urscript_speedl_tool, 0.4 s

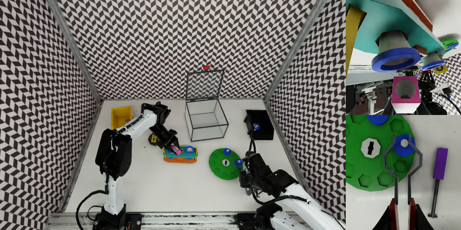R 321 802 282, 2 92 40, 100 0 -5, 27. L 10 744 392, 58 72 -37, 71 -23 67, 23. Camera 886, -1 77 63, 100 1 0

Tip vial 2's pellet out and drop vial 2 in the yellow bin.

speedl(in_tool([0.000, 0.000, 0.000, 0.00, 0.00, 0.00]), a=5) # right
rq_move(182) # right
speedl(in_tool([-0.002, 0.000, 0.001, 0.01, 0.00, 0.01]), a=5) # left
rq_move(210) # left
